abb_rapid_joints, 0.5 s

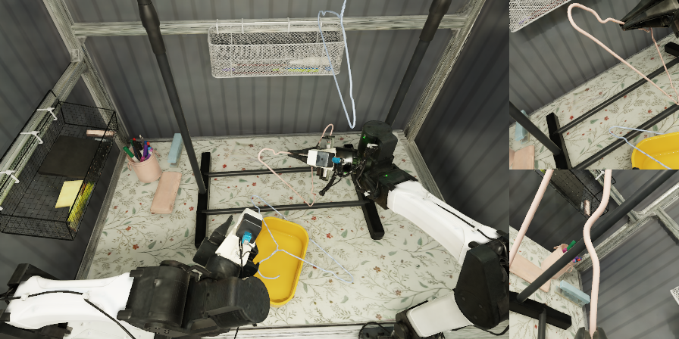R joints 18 85 64 16 -56 -49, 350 -43 341, 26 96 -4, 69 -16 70, 3. L joints -94 62 72 -58 -73 -24, 148 86 361, 94 -26 -23, -33 -86 -38, 37. Camera -133 51 871, 64 0 -77, -3 -100 -3
T_ROB_R: MoveAbsJ [18.0,84.6,64.2,15.7,-55.9,-49.4], vmax, fine, tool0;
T_ROB_R: g_MoveTo 3.4;
T_ROB_L: MoveAbsJ [-94.2,61.5,71.6,-58.5,-72.7,-24.2], vmax, fine, tool0;
T_ROB_L: g_MoveTo 36.6;

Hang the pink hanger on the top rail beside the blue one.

T_ROB_R: MoveAbsJ [20.9,86.1,61.0,37.1,-66.1,-59.6], vmax, fine, tool0;
T_ROB_R: g_MoveTo 0.0;
T_ROB_L: g_MoveTo 35.8;
